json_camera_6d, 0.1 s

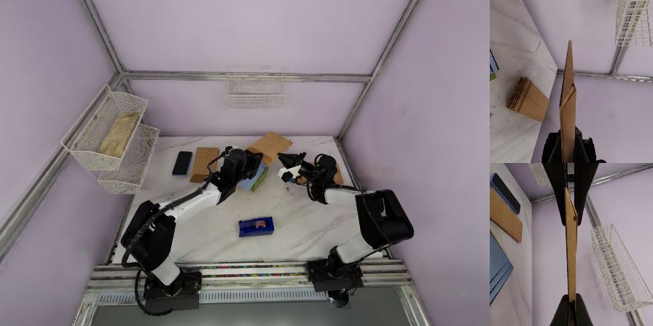R 146 -29 828, -82 -48 31, 20 -75 -63, 5. L 59 -27 797, 59 -43 69, 20 -75 -64, 6. Camera 875, 3 -61 -79
{"right": {"position": [0.146, -0.029, 0.828], "rotation": [-0.536, 0.459, -0.709, 0.199, -0.747, -0.634], "gripper": 0.005}, "left": {"position": [0.059, -0.027, 0.797], "rotation": [-0.785, -0.511, 0.350, 0.202, -0.745, -0.636], "gripper": 0.006}}

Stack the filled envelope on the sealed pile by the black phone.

{"right": {"position": [0.146, -0.028, 0.829], "rotation": [-0.535, 0.450, -0.715, 0.199, -0.755, -0.625], "gripper": 0.034}, "left": {"position": [0.059, -0.025, 0.798], "rotation": [-0.784, -0.515, 0.346, 0.210, -0.745, -0.633], "gripper": 0.000}}
